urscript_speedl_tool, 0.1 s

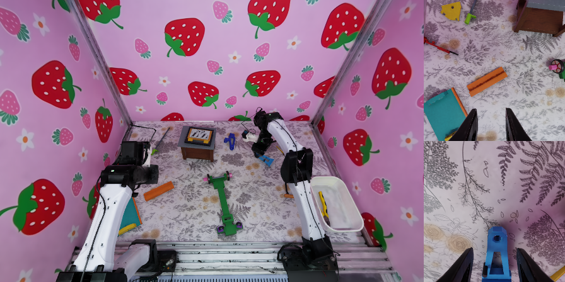R 245 843 613, -3 100 0, 61 2 79, 52. L -244 666 383, 0 87 50, 100 0 0, 31. Camera 885, -1 77 64, 100 1 0

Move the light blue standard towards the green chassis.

speedl(in_tool([-0.006, 0.001, 0.023, 0.04, -0.03, 0.00]), a=5) # right
rq_move(111) # right
speedl(in_tool([0.000, 0.000, 0.000, 0.00, 0.00, 0.00]), a=5) # left
rq_move(170) # left
